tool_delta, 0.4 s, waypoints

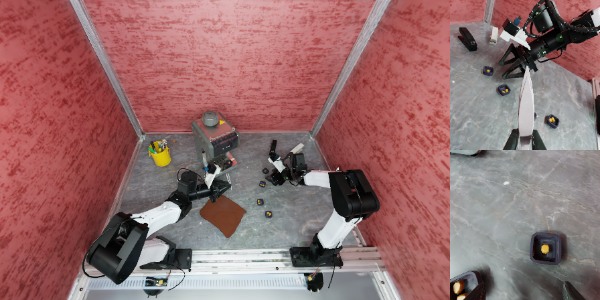R 253 826 525, -51 72 47, 70 3 71, 57. L 17 693 386, 91 21 37, 42 -35 -84, 8. Camera 870, 1 77 64, 100 -1 0

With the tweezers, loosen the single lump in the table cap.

R511520504488501509501 L500500501500500500492
